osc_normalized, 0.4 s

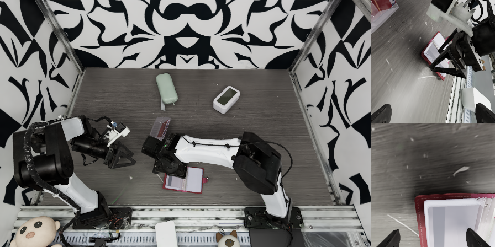R 167 72 35, 5 9 -99, -14 -99 -10, 71. L 197 215 98, -11 -88 -47, -62 -31 72, 90. Camera -93 18 839, 51 -1 -86, 0 -100 1

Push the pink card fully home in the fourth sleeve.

[0.000, 0.010, -0.021, -0.002, 0.005, -0.004, -0.55, 0.000, 0.000, 0.000, 0.000, 0.000, 0.000, -1.00]
